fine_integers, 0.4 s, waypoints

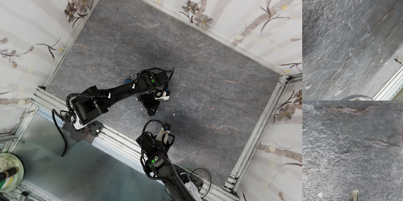R 125 -87 55, 25 -3 -97, 8 -100 5, 15. L 227 16 67, -51 -48 -71, -26 -71 66, 31. Camera 234 31 920, 5 2 -100, 48 -87 1
12504,-8740,5462,30762,1273,3886,1533,22727,1619,6713,23705,-5778,-5492,3122

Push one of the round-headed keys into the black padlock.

12834,-7905,6349,30701,6565,4946,0,22743,1620,6708,23703,-5779,-5473,1893
